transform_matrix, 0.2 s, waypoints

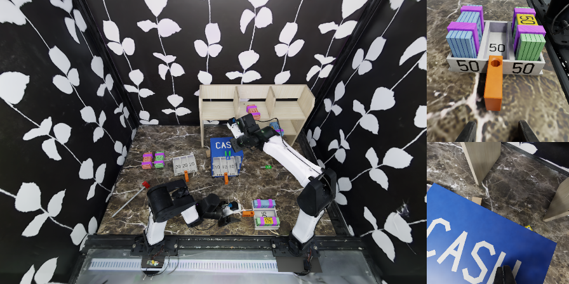R 409 -48 221, 52 31 -80, 52 -86 0, 2. L 129 -62 13, 3 -90 -43, -100 -5 3, 41. Camera -134 55 883, 64 0 -77, 1 -100 1
right matrix: 0.681 0.516 0.520 0.409 0.411 -0.856 0.312 -0.048 0.606 0.001 -0.795 0.221; gripper: 0.002
left matrix: 0.044 -0.998 0.032 0.129 -0.425 -0.048 -0.904 -0.062 0.904 0.026 -0.426 0.013; gripper: 0.041

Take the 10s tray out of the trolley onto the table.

right matrix: 0.696 0.516 0.500 0.407 0.418 -0.857 0.302 -0.048 0.584 -0.001 -0.812 0.215
left matrix: 0.113 -0.955 0.276 0.158 -0.358 -0.298 -0.885 -0.048 0.927 0.001 -0.375 0.036
